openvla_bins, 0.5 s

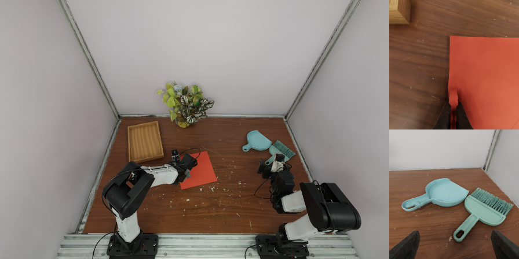R 386 164 905, 15 -55 82, 99 10 -11, 88. L -85 223 957, -12 13 98, 97 -20 15, 8. Camera 893, 0 -64 -77

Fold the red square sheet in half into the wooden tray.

128 128 128 128 128 128 255 128 114 112 127 127 129 0
